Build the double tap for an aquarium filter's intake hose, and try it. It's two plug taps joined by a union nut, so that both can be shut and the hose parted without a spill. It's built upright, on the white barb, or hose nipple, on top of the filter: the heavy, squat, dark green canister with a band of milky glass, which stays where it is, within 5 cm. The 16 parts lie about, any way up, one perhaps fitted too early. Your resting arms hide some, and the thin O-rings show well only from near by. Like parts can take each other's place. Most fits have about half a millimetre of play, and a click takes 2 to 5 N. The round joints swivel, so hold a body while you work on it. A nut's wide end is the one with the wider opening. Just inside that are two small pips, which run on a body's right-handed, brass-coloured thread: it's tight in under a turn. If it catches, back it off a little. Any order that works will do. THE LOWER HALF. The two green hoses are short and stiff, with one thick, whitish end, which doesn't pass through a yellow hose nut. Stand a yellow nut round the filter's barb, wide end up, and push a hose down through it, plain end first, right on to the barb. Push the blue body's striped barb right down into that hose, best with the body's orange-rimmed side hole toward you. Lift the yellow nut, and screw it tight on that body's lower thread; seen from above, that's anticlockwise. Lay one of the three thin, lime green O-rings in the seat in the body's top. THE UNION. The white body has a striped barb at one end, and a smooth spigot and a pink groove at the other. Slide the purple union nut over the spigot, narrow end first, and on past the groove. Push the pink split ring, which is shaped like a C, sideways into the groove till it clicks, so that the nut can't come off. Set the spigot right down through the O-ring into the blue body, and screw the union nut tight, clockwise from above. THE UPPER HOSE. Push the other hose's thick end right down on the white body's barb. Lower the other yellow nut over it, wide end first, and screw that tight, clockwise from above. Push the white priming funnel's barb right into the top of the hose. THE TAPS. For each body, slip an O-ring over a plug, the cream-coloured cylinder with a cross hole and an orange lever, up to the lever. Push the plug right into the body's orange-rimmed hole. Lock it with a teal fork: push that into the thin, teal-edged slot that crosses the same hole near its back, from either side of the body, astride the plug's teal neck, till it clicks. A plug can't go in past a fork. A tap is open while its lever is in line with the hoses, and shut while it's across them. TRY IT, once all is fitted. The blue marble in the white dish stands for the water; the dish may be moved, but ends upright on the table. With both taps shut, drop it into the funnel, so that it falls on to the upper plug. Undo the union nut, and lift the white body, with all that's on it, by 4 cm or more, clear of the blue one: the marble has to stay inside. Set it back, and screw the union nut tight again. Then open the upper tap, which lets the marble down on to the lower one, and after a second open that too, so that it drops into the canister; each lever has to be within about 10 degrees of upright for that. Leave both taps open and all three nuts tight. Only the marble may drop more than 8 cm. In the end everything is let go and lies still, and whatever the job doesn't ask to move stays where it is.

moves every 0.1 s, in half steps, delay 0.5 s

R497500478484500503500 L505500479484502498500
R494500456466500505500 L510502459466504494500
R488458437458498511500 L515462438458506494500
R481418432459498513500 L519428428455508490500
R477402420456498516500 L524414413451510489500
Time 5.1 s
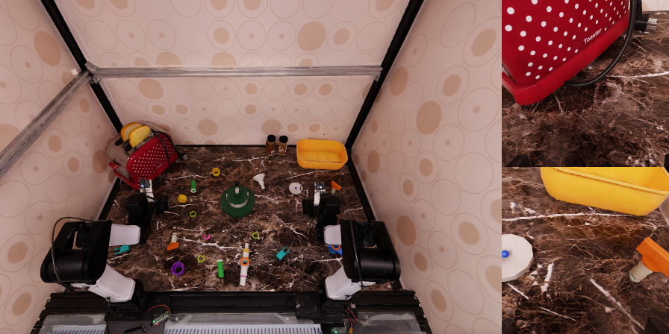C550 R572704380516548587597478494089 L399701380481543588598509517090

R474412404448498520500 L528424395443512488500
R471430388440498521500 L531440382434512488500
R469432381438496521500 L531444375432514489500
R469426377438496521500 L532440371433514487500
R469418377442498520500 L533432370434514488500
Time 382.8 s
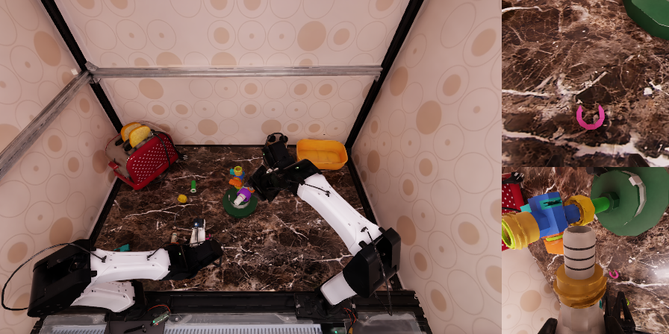C550 R498659360444576532560564453031 L458708335503570571600498497042

L492504497
L494502498
hold
hold
hold
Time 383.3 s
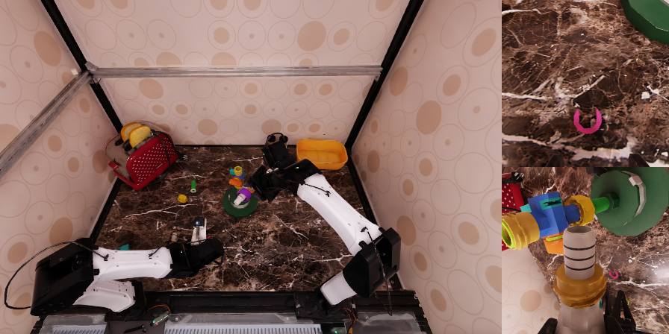C550 R498659360444576532560564453031 L458708335502571571600499498042

hold
L509508518503502497500
L519514532505502493500
L519516530505504493500
L517518525502504494500
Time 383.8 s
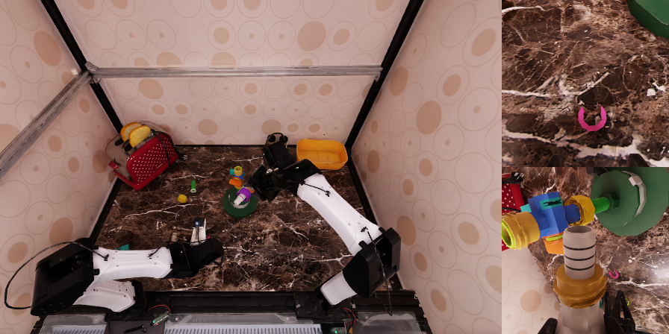C550 R498659360444576532560564453031 L457708335501571570600500498042

L512520521501506496500
L504524520
L501524515500504500500
L499522508
L500520506499504502500
L496522505
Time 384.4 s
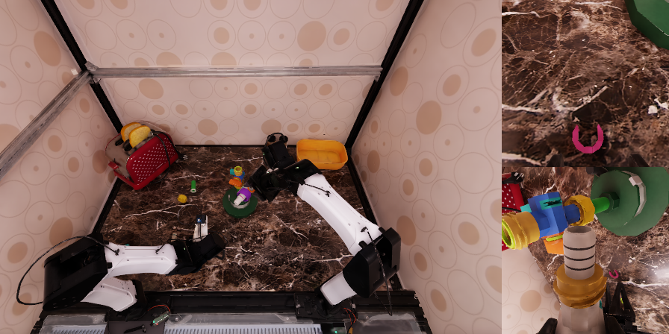C550 R498659360444576532560564453031 L459711340501570571600499500042

L494522504497502503500
L494520504
L496516501
L500512500
L501510496
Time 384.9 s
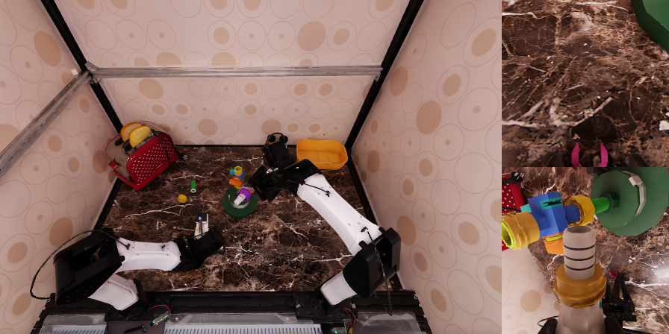C550 R498659360444576532560564453031 L458714343500570571600499500042

L499510496
L499510496
L498510495
L498508495
L499504497
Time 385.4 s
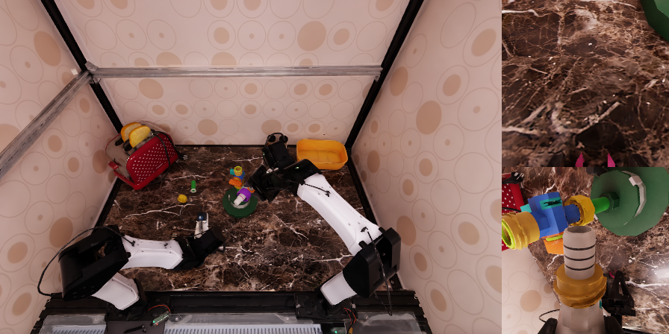C550 R498659360444576532560564453031 L457716345499570571600500501042

hold
hold
hold
hold
R488492498505490510490 L498502499500500500480
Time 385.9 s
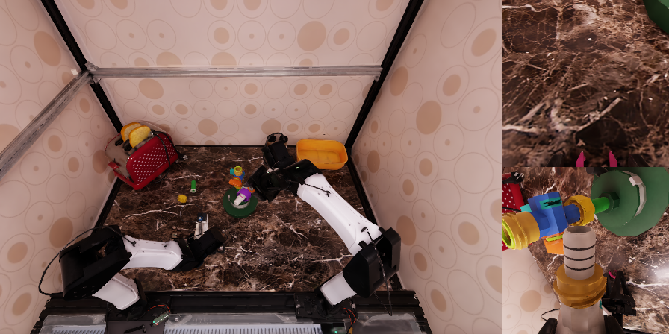C550 R498659360444576532560564453031 L457717344500571571600500500042

R474484495510478518490 L498502499500500500480
R468484489516470527490 L498502499500500500490
R466488482517466529490 L501502498
R473490476517466529490 L499472497502502505500
R478480479519468530490 L498440499506504508500
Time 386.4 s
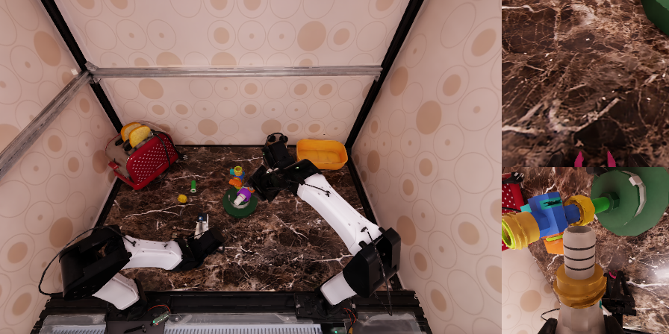C550 R498659360444576532560564453031 L457717344500571571600500499033

R484476486517476525490 L500438500506504508500
R489484488512482519490 L513426511520514509500
R496494488508486513490 L520430515531522515500
R500498487507490509490 L521430514539530522500
R504494489506492506490 L523428514543532521500
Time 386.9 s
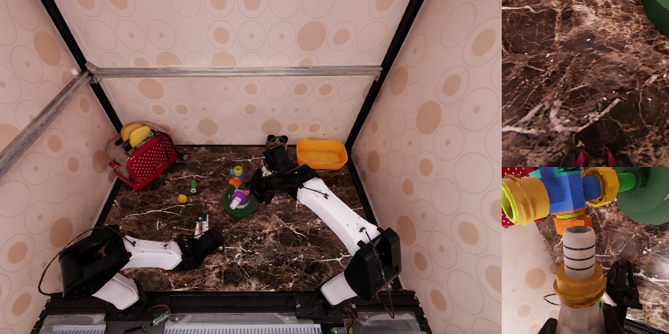C550 R493660358431568525558573464031 L457716344500571570600501499026

R503488491508494507490 L523426514546534520500
R503488491508494507490 L527426514547534518500
R503488492506494506490 L529424514545532518500
R505490491506494506490 L531420513545532516500
R504492495505496504490 L531418513546534514500
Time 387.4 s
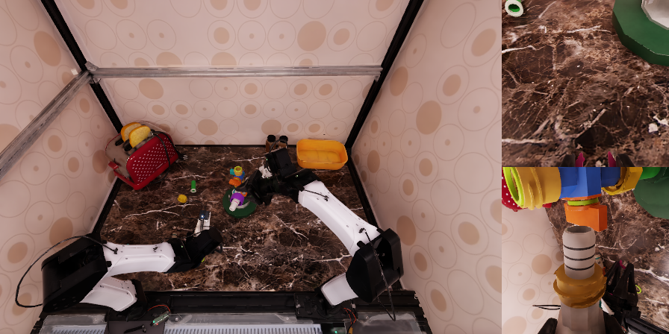C550 R491660357425562522555578470031 L459707344504564577599509487026

R502496494 L530420511546534514500
L531420509546536514500
L533418507545536511500
L535418504545538511500
L535416504545538510500
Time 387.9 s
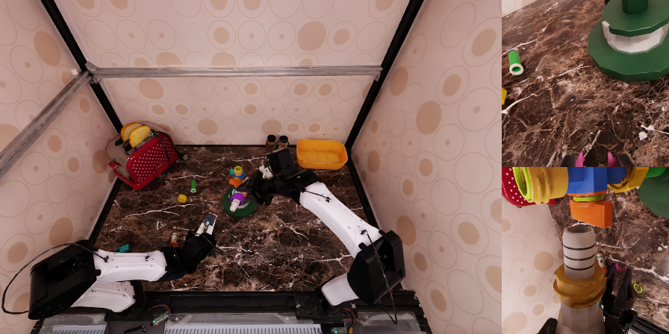C550 R492659356423560522554580472031 L462699345515548587591528469026

L533418503545538511500
L534420501545540511500
L534420499545540510500
L535420497545542510500
L536420494545542511500
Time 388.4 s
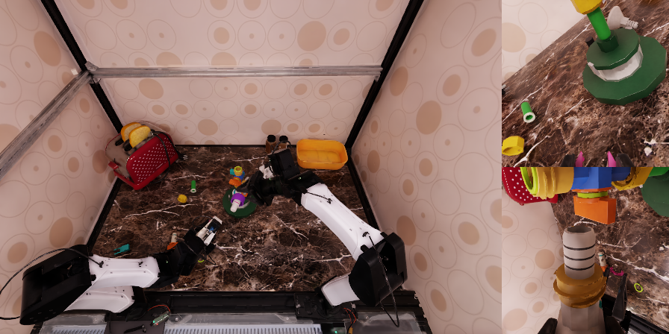C550 R492659355422559522553580474031 L465692346530532590577548457026

L535420491545544511500
L534424488545544511500
L532432488542544513500
L532432486544544513500
L533428484544546513500
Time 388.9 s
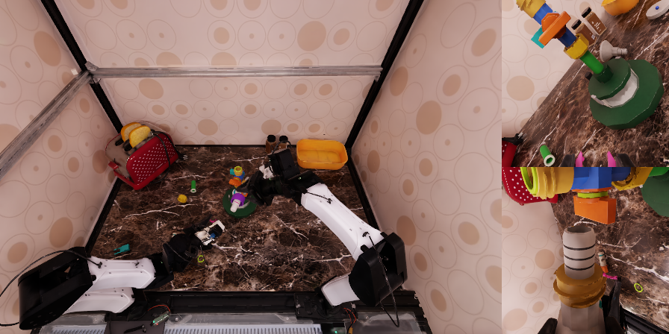C550 R492659355422559522553580474031 L468685347546519587559567454026

L533424484545546511500
L533422484545546511500
L534418487545546511500
L534418487544546513500
L532422486544546513500
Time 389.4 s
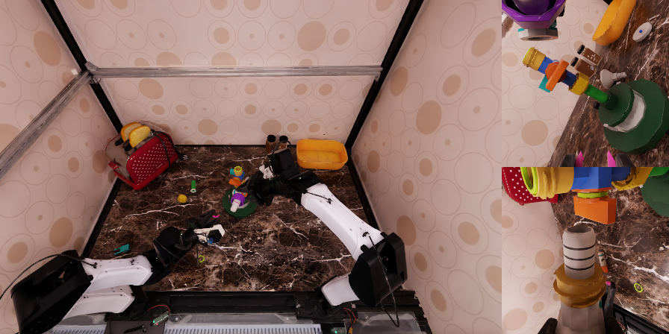C550 R492659355422559522553580474031 L471679347563511577539582457026

L531428485543544515500
L526432492540536514500
L522434499534528512500
L517446500527520507500
L521460495518514504500
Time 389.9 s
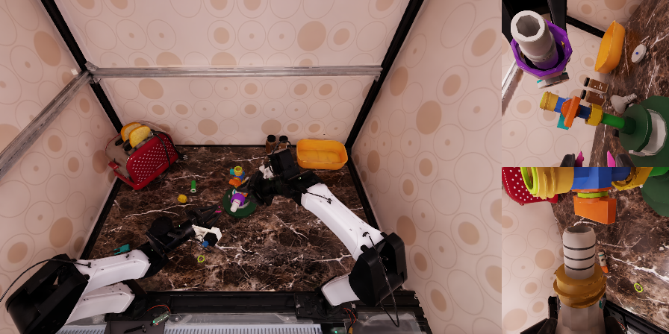C550 R492659355422559522553580474031 L474670347580503560519594470026

L525470490511512500500
L529472489507510498500
L529468489508508496500
L529464491508506496500
L525462494508504494500
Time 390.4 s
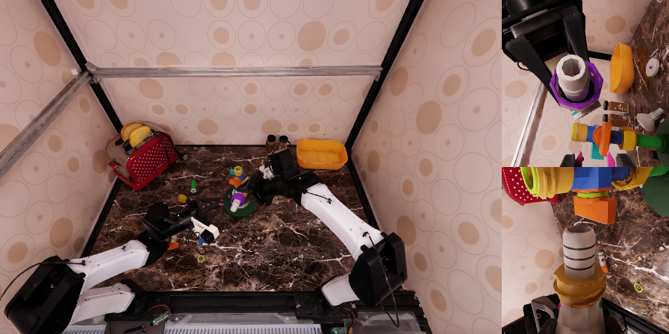C550 R492659355422559522553580474031 L476662348587500549508598484026

L524464498508502494500
L519466500506502494500
L514466503506500494500
L509464503506500494500
L509464503506500494500
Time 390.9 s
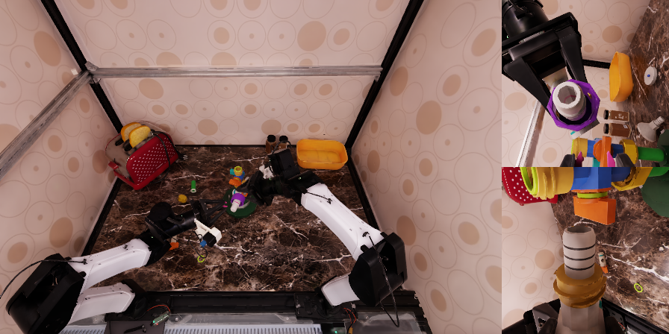C550 R492659356422559522553580474031 L480662346589501545506599486026

L508464501506500494500
L508466501506500494500
L506472500506500496500
L502480501
L500488500
